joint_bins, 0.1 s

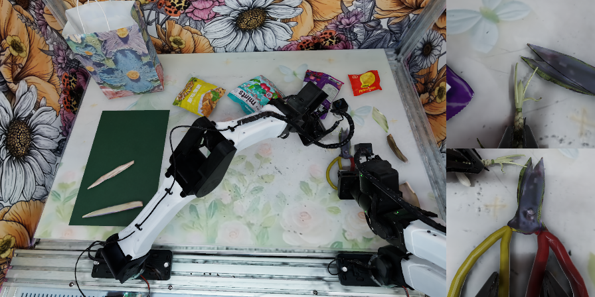R joints 17 60 5 10 13 9, 246 -274 15, 72 -3 -69, 1 -100 5, 40. L joints -49 150 123 -25 16 17, 382 -212 14, 19 -63 -76, -95 -30 1, 10. Camera -20 30 702, 45 7 -89, 3 -100 -6

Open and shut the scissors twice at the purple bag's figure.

129 127 126 129 129 129 110 128 128 128 128 128 128 21
